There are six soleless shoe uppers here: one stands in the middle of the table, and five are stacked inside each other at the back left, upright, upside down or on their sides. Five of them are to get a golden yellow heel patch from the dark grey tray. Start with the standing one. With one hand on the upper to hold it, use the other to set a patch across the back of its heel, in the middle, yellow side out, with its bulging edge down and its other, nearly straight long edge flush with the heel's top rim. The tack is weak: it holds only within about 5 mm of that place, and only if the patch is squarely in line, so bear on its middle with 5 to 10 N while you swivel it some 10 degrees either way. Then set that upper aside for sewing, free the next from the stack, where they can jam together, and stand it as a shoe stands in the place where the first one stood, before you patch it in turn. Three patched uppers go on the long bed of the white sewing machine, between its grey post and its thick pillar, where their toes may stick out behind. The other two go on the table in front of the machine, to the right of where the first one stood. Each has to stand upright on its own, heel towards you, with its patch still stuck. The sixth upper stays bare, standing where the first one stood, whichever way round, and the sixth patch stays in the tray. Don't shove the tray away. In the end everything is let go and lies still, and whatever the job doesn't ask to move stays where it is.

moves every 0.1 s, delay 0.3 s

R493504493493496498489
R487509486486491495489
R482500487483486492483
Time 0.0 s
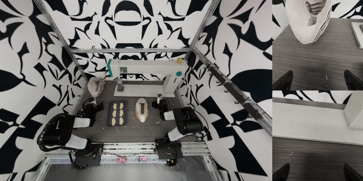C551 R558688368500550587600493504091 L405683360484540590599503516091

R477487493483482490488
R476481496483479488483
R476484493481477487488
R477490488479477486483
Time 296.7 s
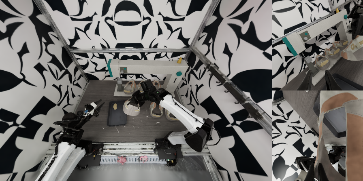C551 R489635333425564517542566438005 L443625329560495580574540446022

R515539521528520483496 L478526503472487498500
R514538520528519484496 L478521505475488498500
R513537518527518485496 L478515506478488498500
R513538517522515489496 L484511504484491498500
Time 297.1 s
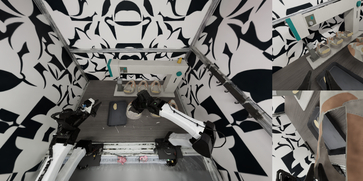C551 R492649331440571537549570447005 L436629331549514586581528449022

R513535516518513493496 L492509500489495498500
R512526517514511497496 L497509498493498499500
R511523515510508498496 L498506498495499499500
R510521514508506498496 L498503499497499499500
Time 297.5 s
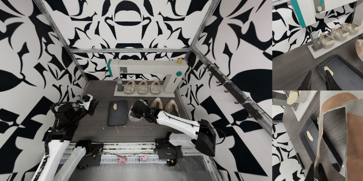C551 R495663330453570553555570456005 L430631333540528587587519454022

R511523512506506498496 L499502499
R510520510505505497496
R511519511504506496496
R511518511504506496496
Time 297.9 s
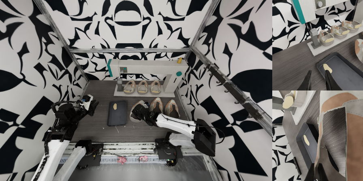C551 R496670331455568558555572458005 L430632333539532586587517454022

R512521510504506496496
R512520509503506495496
R511518509503505495496
R511517509503505495496
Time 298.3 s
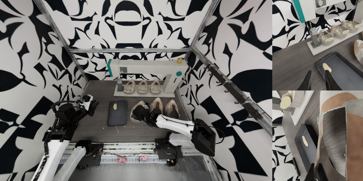C551 R497672331454567558555573459005 L430633333539532586588516454022

R512518508503505495496
R513521507502505494496
R512519507502505495496
R511516508503505495496
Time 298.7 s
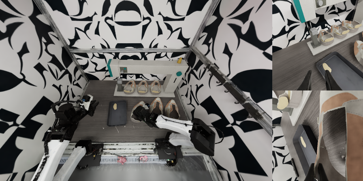C551 R498675331455568558555572459005 L430633333539532586588516454022

R510514507503505496496
R510513507503505496496
R510513507503505496496
R510513507502505495496
